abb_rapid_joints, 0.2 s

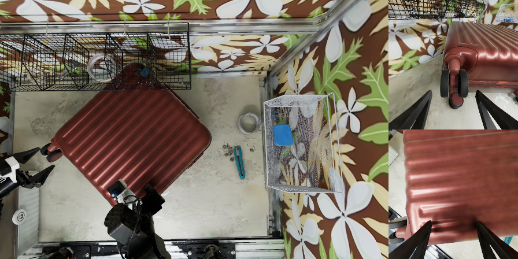R joints 39 91 99 -67 2 1, 299 -64 259, 39 30 -87, 60 -80 0, 77. L joints 16 89 59 -9 58 31, 411 279 202, 63 -69 -36, -72 -69 7, 76. Camera 449 -241 933, 7 0 -100, -2 -100 0
T_ROB_R: MoveAbsJ [39.2,91.0,98.7,-67.1,2.2,1.5], vmax, fine, tool0;
T_ROB_R: g_MoveTo 76.8;
T_ROB_L: MoveAbsJ [16.4,89.4,59.4,-9.0,57.7,30.7], vmax, fine, tool0;
T_ROB_L: g_MoveTo 76.3;

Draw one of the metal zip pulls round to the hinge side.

T_ROB_R: MoveAbsJ [39.4,89.2,95.3,-64.0,2.6,2.0], vmax, fine, tool0;
T_ROB_R: g_MoveTo 76.0;
T_ROB_L: MoveAbsJ [14.2,90.9,59.2,-4.7,55.7,28.1], vmax, fine, tool0;
T_ROB_L: g_MoveTo 76.4;
